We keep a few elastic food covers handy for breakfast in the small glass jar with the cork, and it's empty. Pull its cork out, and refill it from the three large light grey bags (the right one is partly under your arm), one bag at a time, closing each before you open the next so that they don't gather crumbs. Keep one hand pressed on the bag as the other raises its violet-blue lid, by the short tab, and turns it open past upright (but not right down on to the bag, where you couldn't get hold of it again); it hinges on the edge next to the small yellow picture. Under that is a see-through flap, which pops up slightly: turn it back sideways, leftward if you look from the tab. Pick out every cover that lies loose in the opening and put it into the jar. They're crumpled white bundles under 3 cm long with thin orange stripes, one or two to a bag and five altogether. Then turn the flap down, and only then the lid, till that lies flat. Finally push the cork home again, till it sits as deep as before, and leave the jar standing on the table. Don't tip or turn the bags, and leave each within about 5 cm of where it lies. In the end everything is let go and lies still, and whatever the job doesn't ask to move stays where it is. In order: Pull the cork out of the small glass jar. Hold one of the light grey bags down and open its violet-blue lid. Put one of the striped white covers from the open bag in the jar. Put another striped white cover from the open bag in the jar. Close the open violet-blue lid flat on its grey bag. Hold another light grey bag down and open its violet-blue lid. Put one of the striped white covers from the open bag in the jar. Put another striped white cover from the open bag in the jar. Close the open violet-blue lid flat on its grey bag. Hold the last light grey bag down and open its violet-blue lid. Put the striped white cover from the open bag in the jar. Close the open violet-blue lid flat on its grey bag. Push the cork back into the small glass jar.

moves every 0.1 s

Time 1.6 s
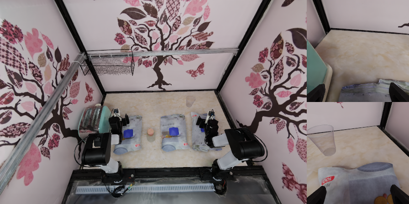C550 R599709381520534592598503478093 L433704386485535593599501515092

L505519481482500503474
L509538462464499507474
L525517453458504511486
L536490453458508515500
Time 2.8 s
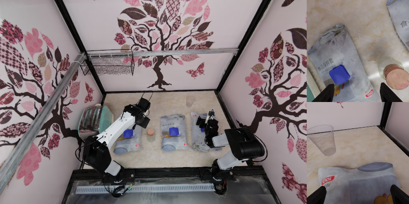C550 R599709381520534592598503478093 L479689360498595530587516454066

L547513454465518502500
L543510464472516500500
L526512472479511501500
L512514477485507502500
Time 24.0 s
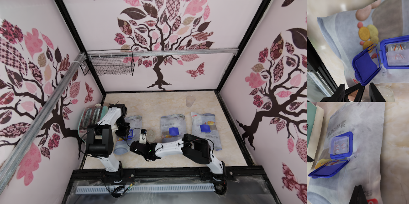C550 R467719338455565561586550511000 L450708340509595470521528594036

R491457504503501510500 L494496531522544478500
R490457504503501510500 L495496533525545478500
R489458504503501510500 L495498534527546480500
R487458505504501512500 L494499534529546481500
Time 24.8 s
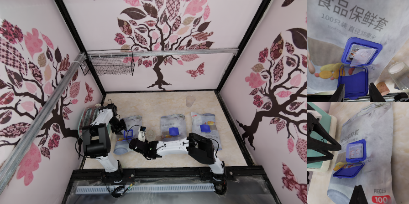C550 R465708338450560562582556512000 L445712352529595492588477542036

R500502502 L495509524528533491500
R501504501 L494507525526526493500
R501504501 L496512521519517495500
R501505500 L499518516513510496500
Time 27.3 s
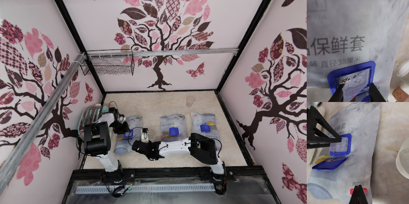C550 R473713336457567561589542517000 L448722357537593504592463511036

R564438490500482484500 L512494498
R562435492501481486500 L511491499
R563459499501479484500 L510486500
R563483505501477482500 L510481502500498500500
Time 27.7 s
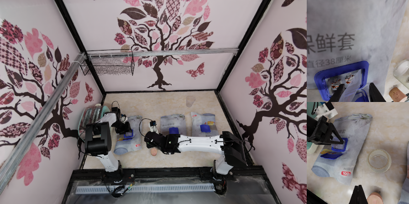C550 R493692336456571554589529535000 L452721357537593501592463512036

R566510516500476479500 L513478505502498500500
R567524522499476479500 L515477508503498501500
R565528526499475481500 L519481507503499501500
R562527527499475483500 L521485507503500500500
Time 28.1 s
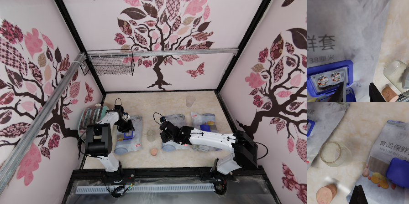C550 R517702346466582546587509549000 L458717359537593502592463512036

R556522526498477487500 L518492499501502501500
R551518526498480490500 L515496493499505502500
R538511518498485494500 L501485497504511504500
R526506512499488497500 L488475501508517506500
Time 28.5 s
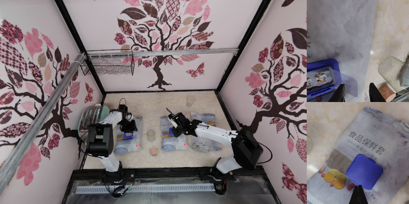C550 R536710356473588540582499558000 L462716357537593499593463506036

R510500503499491500500 L479474503513528509493
R501498497499493502500 L475477502516538512493
R497496496499495503500 L474487497515544515500
R498496496499497503500 L474492495514548516500
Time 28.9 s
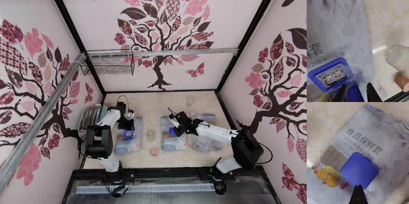C550 R538710357472588538578497563000 L457712358529596500592472471030

R498495497499498503500 L474496497513550516500
R498495497499499503500 L474496499513552516500
R499496498499499503500 L475498500512553516500
R500496499 L476500501511553516500
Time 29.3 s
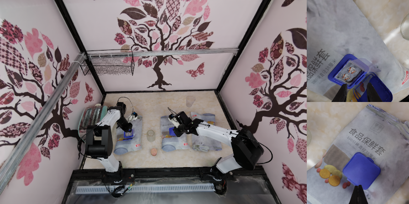C550 R537710356471588536577499564000 L452713358517599499570488429030

R500496499 L478504500509552515500
R500496500 L479508500507551515500
R500498499 L482512498505544513500
L485514498503538511500
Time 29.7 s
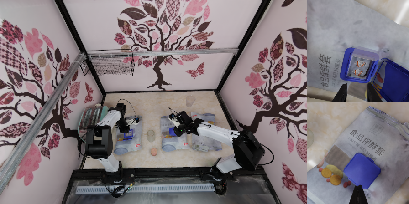C550 R537709356469588536576500564000 L447716358506600500533499406030

L489516497501527508500
L492518496499518506500
L495514496499511505500
L496509497499507504500
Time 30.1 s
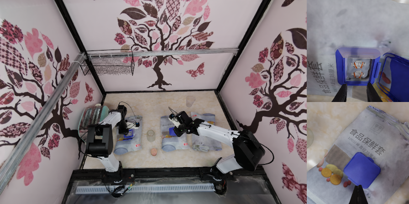C550 R537709356469588536576500564000 L446720357502600500518499402030

L497503499500505503500
L497501499500504502500
L497501497499503502500
L498501497499503502500
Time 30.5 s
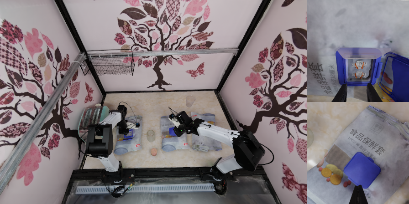C550 R537709356469588536576500564000 L446720357501600500515500401030

L498501497
L499501497
L499501497
L500501498
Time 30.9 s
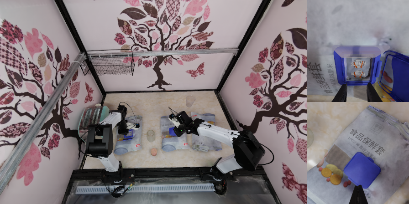C550 R537709356469588536576500564000 L445721357500600500514500401030

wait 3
L502500501
L504501502501501500500
L504504501
L502507500500500500500
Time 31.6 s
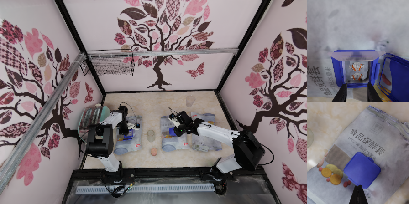C550 R537709356469588536576500564000 L446721356499600500512500401030

L500506500
L500503502
L500501503
L500501503
L500501503
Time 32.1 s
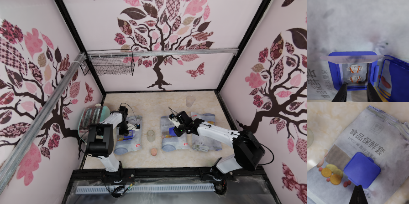C550 R537709356469588536576500564000 L446722356499600499512499401030

L500501503
L500501502
hold
hold
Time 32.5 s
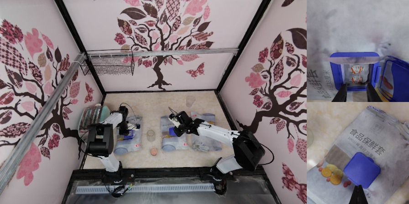C550 R537709356469588536576500564000 L446723356499600500512500401030

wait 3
L499502502
L499505503501499500500
L499508503
L499510502
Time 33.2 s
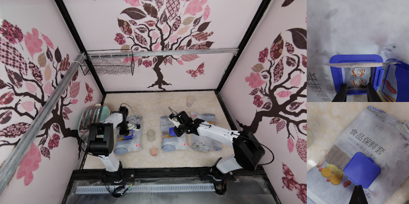C550 R537709356469588536576500564000 L446724357499600500513500401030

L499510500500500500500
L499509499
L499505500
L499502501
